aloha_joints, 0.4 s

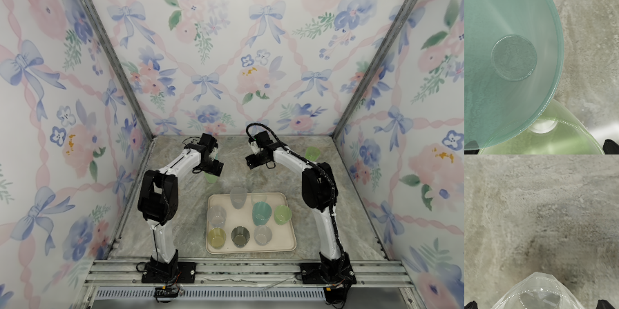R joints 26 131 109 -38 -1 -2, 506 -59 60, 43 23 -87, 46 -89 -1, 85. L joints -17 112 89 -46 0 1, 430 170 87, 32 -11 -94, -31 -95 0, 91. Camera -123 58 873, 64 1 -77, 1 -100 0
[-0.300, 1.951, 1.553, -0.811, -0.004, 0.016, 0.99, 0.451, 2.295, 1.909, -0.663, -0.014, -0.033, 0.92]

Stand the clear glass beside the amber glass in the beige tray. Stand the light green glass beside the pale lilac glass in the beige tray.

[-0.300, 1.951, 1.553, -0.809, -0.004, 0.016, 1.00, 0.449, 2.289, 1.894, -0.639, -0.012, -0.035, 0.91]
